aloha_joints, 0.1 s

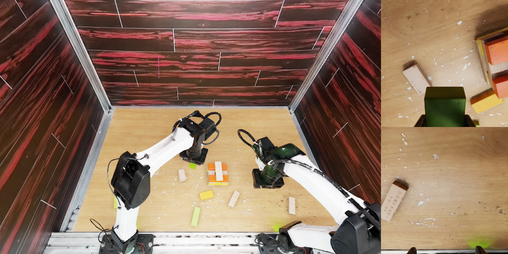R joints 21 75 59 -74 0 22, 189 -227 127, 0 0 -100, 1 -100 0, 48. L joints -43 112 101 -74 -1 -23, 293 43 137, 8 -3 -100, -34 -94 0, 29. Camera -109 62 881, 62 0 -78, 0 -100 0
[-0.750, 1.959, 1.763, -1.290, -0.024, -0.394, 0.32, 0.375, 1.309, 1.036, -1.292, 0.006, 0.382, 0.54]

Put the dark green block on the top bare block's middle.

[-0.831, 2.073, 1.933, -1.347, -0.022, -0.372, 0.20, 0.375, 1.309, 1.036, -1.292, 0.006, 0.382, 0.55]
